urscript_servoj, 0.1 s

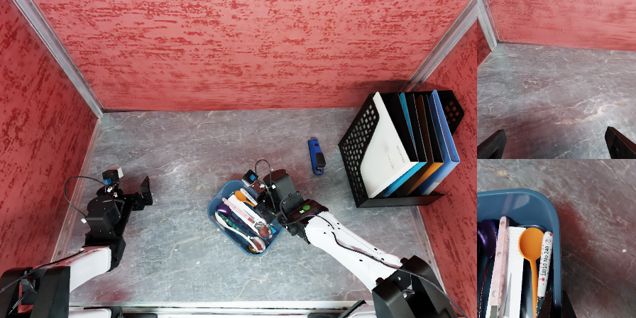R joints 32 93 55 -14 -3 -16, 344 -81 94, 49 35 -80, 72 -68 15, 5. L joints 3 88 21 48 2 -5, 389 313 107, 94 0 -34, 3 -100 8, 90. Camera 51 -7 871, 48 -1 -88, 0 -100 1
servoj([0.5577, 1.6231, 0.9529, -0.2478, -0.0564, -0.2860]) # right
rq_move(241) # right
servoj([0.0511, 1.5409, 0.3578, 0.8357, 0.0344, -0.0921]) # left
rq_move(0) # left

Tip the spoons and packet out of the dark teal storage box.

servoj([0.5900, 1.6593, 1.0493, -0.2004, 0.2259, -0.1485]) # right
rq_move(255) # right
